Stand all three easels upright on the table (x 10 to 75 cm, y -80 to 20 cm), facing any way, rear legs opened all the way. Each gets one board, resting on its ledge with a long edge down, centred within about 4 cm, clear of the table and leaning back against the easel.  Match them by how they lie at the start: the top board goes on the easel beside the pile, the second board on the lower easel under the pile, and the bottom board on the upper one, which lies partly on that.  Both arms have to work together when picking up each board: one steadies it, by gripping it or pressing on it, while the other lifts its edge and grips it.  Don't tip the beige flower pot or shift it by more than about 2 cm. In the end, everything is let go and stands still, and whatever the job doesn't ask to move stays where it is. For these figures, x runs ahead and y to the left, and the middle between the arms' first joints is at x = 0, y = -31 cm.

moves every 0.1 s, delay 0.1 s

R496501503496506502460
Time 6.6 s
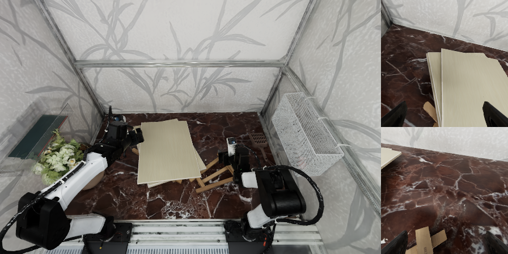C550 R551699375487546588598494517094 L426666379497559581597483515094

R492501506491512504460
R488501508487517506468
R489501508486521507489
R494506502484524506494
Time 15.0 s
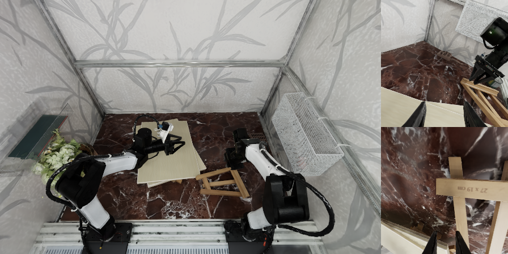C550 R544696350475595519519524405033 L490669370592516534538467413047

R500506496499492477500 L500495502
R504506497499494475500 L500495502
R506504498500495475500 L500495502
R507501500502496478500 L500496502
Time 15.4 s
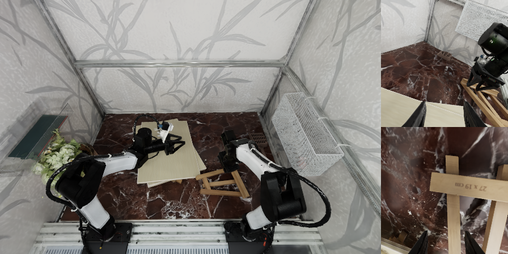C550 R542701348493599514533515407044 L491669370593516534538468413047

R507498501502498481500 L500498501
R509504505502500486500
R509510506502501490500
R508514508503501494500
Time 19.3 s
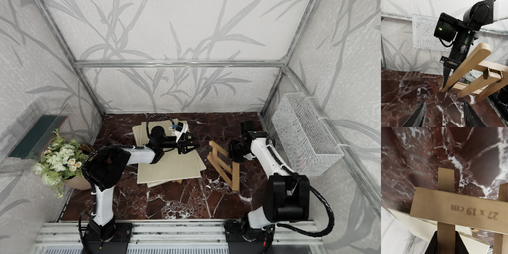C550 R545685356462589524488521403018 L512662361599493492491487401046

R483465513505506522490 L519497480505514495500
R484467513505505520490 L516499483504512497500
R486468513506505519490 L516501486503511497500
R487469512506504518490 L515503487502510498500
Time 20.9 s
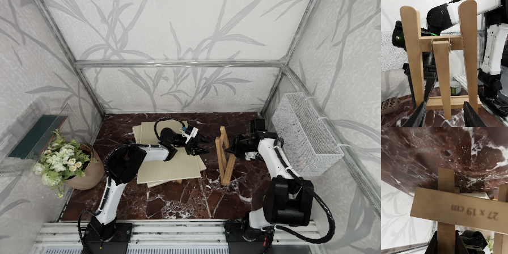C550 R543676360443575534466516407018 L522658351591485462463506407046

R493485504503498506490 L504505500497500502500
R495490503502499504490 L502503501
R497495501 L501502502
L501502502
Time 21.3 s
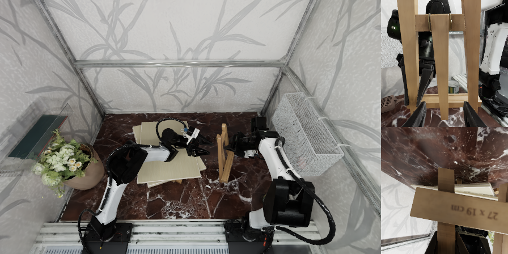C550 R541671361438570536466518408018 L523659351591486462462503408046

L500501502
hold
hold
hold
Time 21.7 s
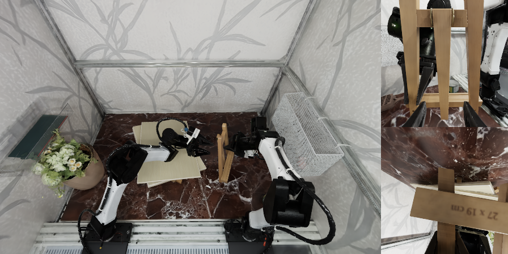C550 R541671361438569536466517408018 L523659351592486462462502408046

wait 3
L514499496
L527498492499500499500
L535497489
L535498488
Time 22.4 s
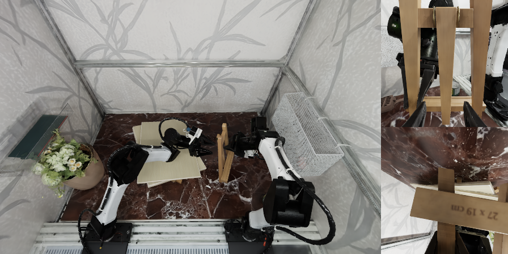C550 R541671361438569536466517408018 L528659350591485462462502407046

L528499492
L524498496
L515498499
L508499501
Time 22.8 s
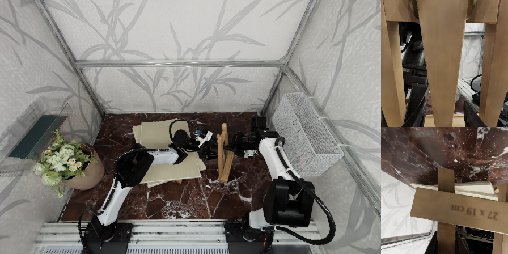C550 R541671361438569536466517408018 L537658346591485462461501408046

L503501501501499499464
L502500500502499499464
L501499499502500499481
L501499501501499499492
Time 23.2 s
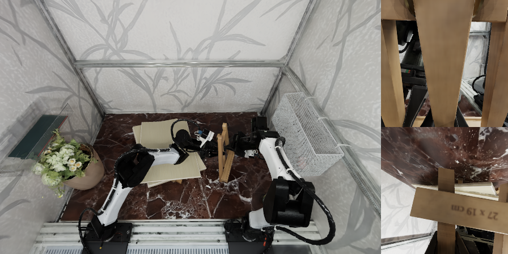C550 R541671362438570537465518408018 L538658346591485462462501407018

L501499501501500499492
L501499500501500499493
hold
R498501499
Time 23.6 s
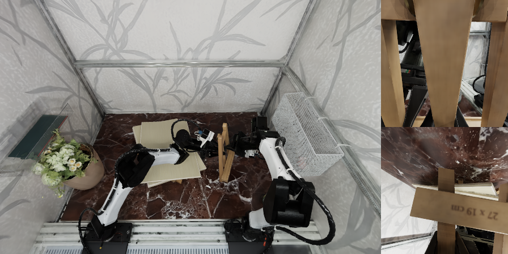C550 R542671362439570537465518408018 L538658346591485462462501407018

R508499495497500493490 L494501503503499506490
R517496492494500486490 L487503505506499513490
R524493488491501481490 L482504506507499520490
R526493485489501479490 L477505505507500525490
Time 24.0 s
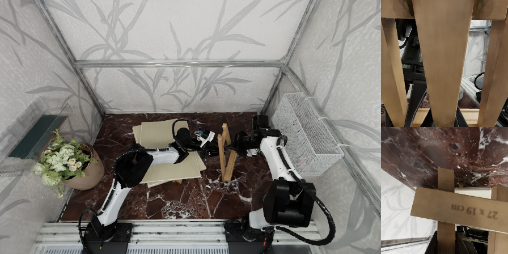C550 R545669362445575537468522408018 L538658347592490463463505407018

R519502486489502485490 L481510502503500521490
R520506486488502485490 L480513502501501521490
R519507485487502485490 L480514502500500520490
R517503487488501486490 L480509502501500519490
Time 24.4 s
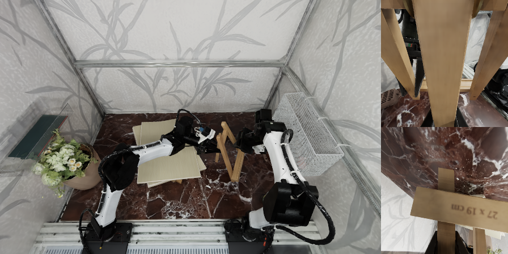C550 R551666359459585534469522407018 L534658349592509463462507408018

R511502488491500490490 L482505499500499515490
R507502489491499492490 L482504498500499513490
R506502490492499493490 L482503498499499512490
R505499492493499493490 L482500500500499511490
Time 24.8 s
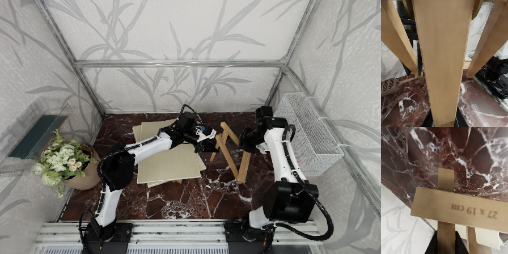C550 R556665357470591528470519406018 L532660350590522463461505408018

R505498493494499493490 L483499500500499510490
R505500493493499493490 L483500500500499510490
R506501493492500493490 L483502500499498510490
R504503493493500495490 L485502500499499509490
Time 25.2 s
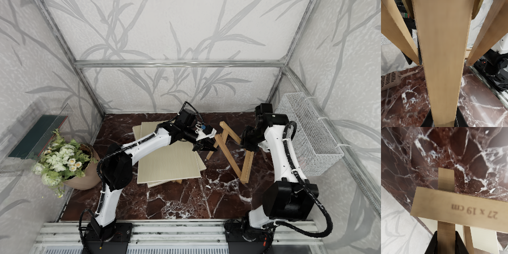C550 R558662356476593526472519406018 L530659350589530465462505408018

R503505494494500496490 L488503499498499506490
R502506495495500498490 L490502499497500504490
R502506496496500498490 L492502499497500502490
R501506497496500499490 L492501500497500502490
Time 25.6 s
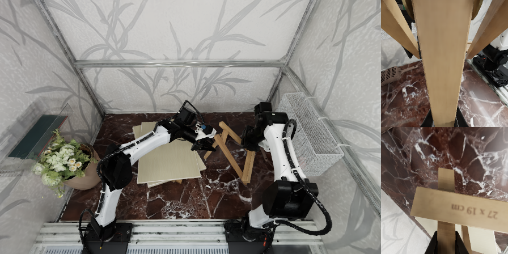C550 R558662356478595524472518406018 L528659350587535466462505408018

R502506497496500498490 L492502500497500502490
R501505497496500499490 L493502500497500502490
R502504497497500499490 L494502500
R504503497498500498490 L496501500
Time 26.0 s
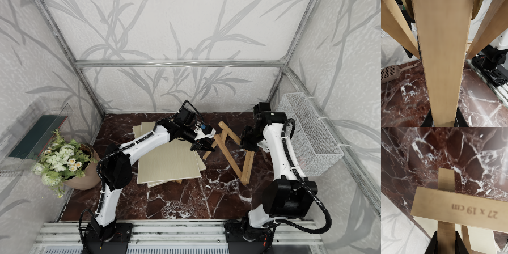C550 R557662355477595522473516405018 L527659350587536466462503407018

R504501498 L497500500
R504501498 L497499500
R504501498 L498499501
R504501499 L498499501
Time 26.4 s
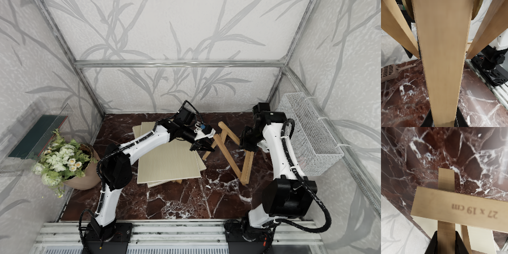C550 R557663355477595521472515405018 L527659350587536465462502408018

R504501499 L498499501
R503500499 L498499501
R503500499
R503500499
R503501499
R503501499
R503501499
R503501499 L499500501501500500529
R503501499 L499500501501500500529
L500499500500499499520
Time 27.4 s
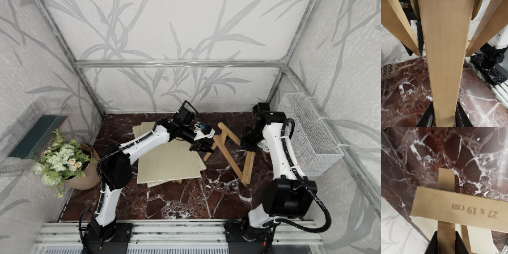C550 R559663354481596520474515404018 L525660351586537466463501407036

R491498505502501506490 L507495493
R488497507503502507490 L511493490500502497500
R489497507503502507490 L511488491501502497500
R491497507503502506490 L495482498502502497500
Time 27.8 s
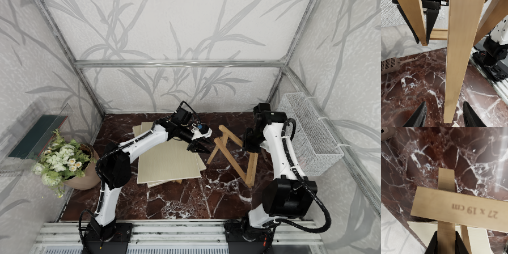C550 R560664353484597518475514404018 L524663353586538467464500407045

R493498505502501505490 L478478507501501497500
R495499503501501504490 L469476511
R496501502500494501490 L463480520500496500500
R497502502499487498490 L462486524498493503500
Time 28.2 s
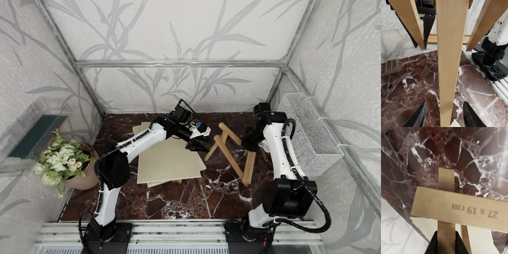C550 R559663355480596521473515405018 L520659354587538468465501406045

R499503501499485497490 L470492519497494504500
R499505500499480496490 L474500523496490506500
R498506497498477495490 L476508529495485509500
R499505497498480496490 L481510525496486508500
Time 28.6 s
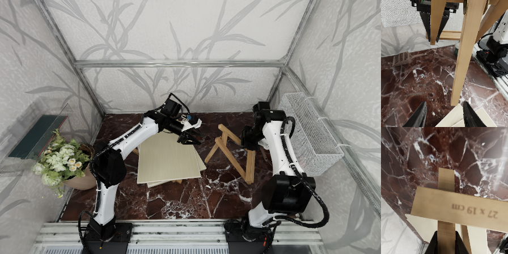C550 R558664356479596519485516402018 L512657362588540475473499404045

R499506497498477495490 L479513530495483510500
R499508496497475494490 L478515534494480511500
R499506496497479495490 L482512527496484508500
R499508496497477494490 L481515531496482509460
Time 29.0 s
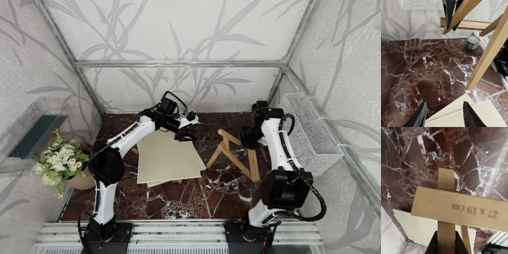C550 R558665357478596515504516401018 L507660370587547487488494401045

R500509495497475494490 L479518535495479510460
R500511495497472493490 L477520540495476511475
R501513496497470492490 L474524544494473512500
R501513496497469491490 L473527545494472512500
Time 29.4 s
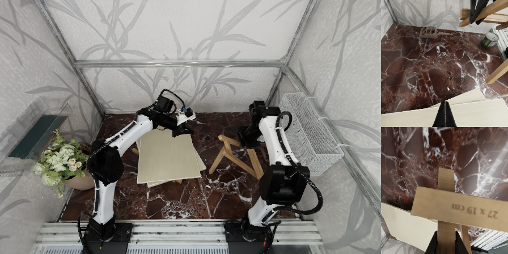C550 R557667358478597510525515404018 L502664379584555501507490401000

R502513496497469491490 L473530545494472512500
R502513496496468491490 L474533545494472512500
R503513496496468491490 L473537546494471512500
R504514496496468491490 L473540546494471512500
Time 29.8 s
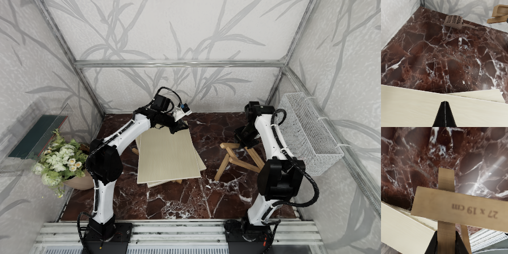C550 R556671359481598504551513415018 L496668389575564519533489406000

R504514495496468491490 L472540547494470511500
R505513495496468491490 L471537546495470511500
R504513496496468491490 L469535545496470510500
R505512497495468491490 L468535544497470510500
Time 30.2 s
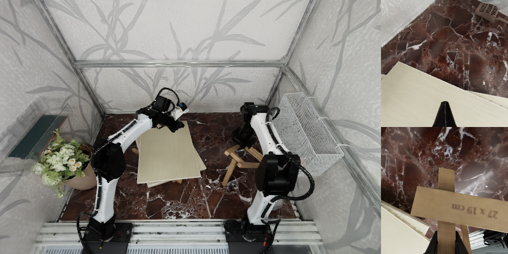C550 R556675360486599499573509432018 L490677400561572533557490418000

R505512497495468491490 L467537542497470510500
R506511497495468490490 L467538541497470510500
R506511496495468490490 L467538538497470510500
R506510496495468490490 L469535533498473509500
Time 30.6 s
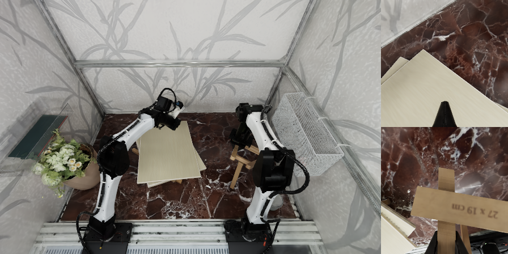C550 R555678361492600495589505454018 L483684410544578545577494436000

R506510497494468490490 L470532527498476508500
R507510498494468490490 L476526519498483506500
R507509499494468490490 L482520514498488505500
R507508498494468490490 L486517510498493503500
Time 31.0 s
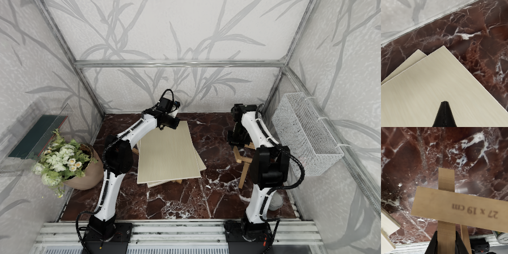C550 R555681362498600492598500480018 L478689415531580552587498451000

R508507499494468490490 L488516508498495503500
R507506499493468490490 L489518506497496503500
R508506500493468490490 L489518506497496503500
R508506499493468489490 L491517504497497503500
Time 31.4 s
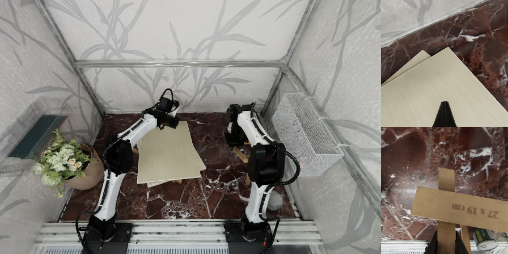C550 R555684364505599490600495507018 L477689417529580553589499454000

R508506499492467489490 L494512502498498502500
R508505500492467489490 L498505500
R508504502492468489490
R508503501492468489490 L501497500
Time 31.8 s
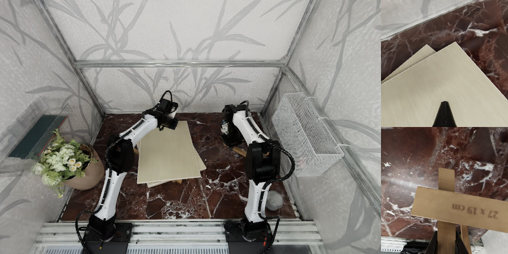C550 R554686366513599490593491535018 L475694418525582552590500456000

R508502501492468489490 L502497500
R508502502491468488490 L502497500
R508502503491468488490 L502498500
R508502504491468488490 L502497500
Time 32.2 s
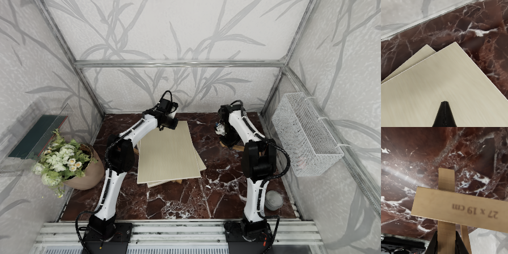C550 R554687368520598491580489559018 L475694418525582552590500456000

R508501503490468488490 L501498500
R508500505490468488490 L501498500
R508501505490468488490 L501498500
R508501505489468488490 L501498500
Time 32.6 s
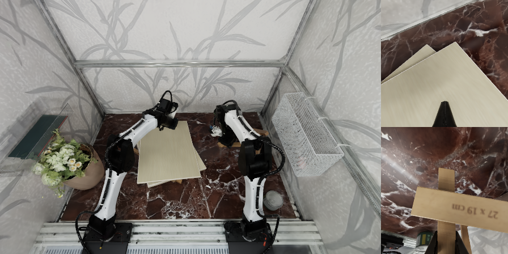C550 R553688371527596493560489579018 L475694418525582552590500456000

R508501505489468488490 L501498500
R507501507489468488490 L501498500
R507502507489468488490 L501498500
R506503509488468488490 L501498500
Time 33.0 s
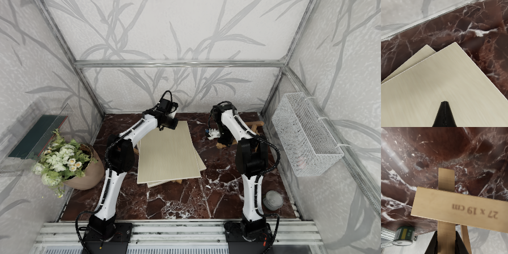C550 R552689374533594495536492593018 L475694418525582552590500456000

R505504510488469489490
R504505511487469489490
R504507510486469489490
R504508509487471490490
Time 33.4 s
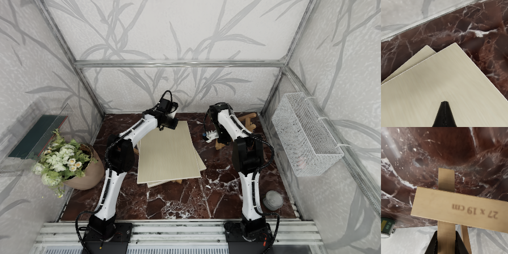C550 R551691379537593498510499599018 L475693418525582552590500456000

R504509507487474490490
R505511505489479491490
R506514505491483491490
R506515503493488492490
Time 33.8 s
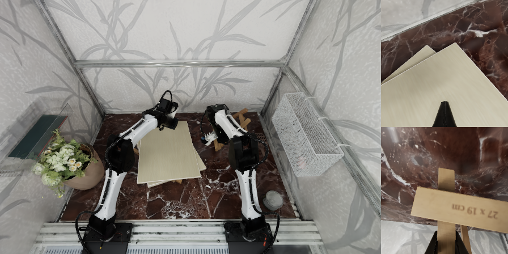C550 R550695382540592497490507599018 L475693418525582552590500456000

R507514503496491492490
R506513502497493493490
R507513501497495493490
R507511499496495492490
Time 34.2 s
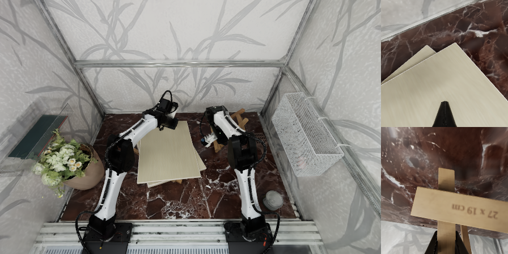C550 R550698384540591498484509598018 L475693418525582552590500456000

R507513498496496493490
R506515497496496493490
R505517497495496494490
R505516496495496495490
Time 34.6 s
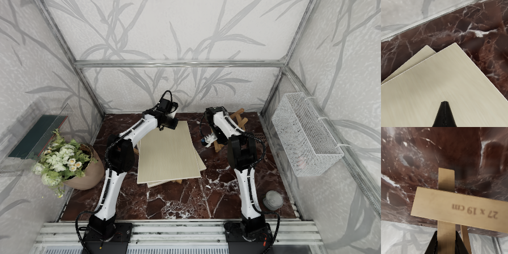C550 R551699385542591500484508598018 L475693418525582552590500456000

R504515495495497496490
R503513494494497496490
R503512494494497496490
R503512494494497497490
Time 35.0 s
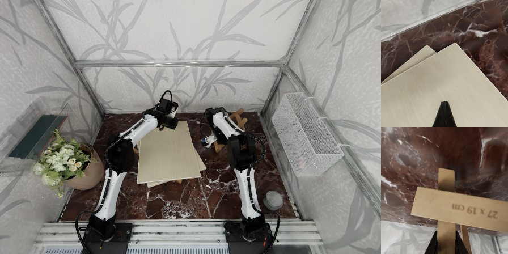C550 R551700385544590500483508598018 L475693418525582552590500456000

R503512494494497497490
R502511494494497497490
R502508494495498498490
R501506494496499499490
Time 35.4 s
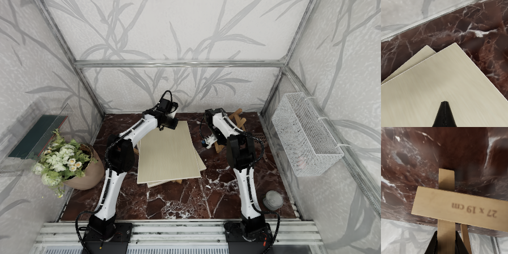C550 R552701385546589500482510598018 L475693418525582552590500456000

R501506494496499499490
R501506494496499499490
R501506494496499499490
R501506494497499499490
R501506494497500500490
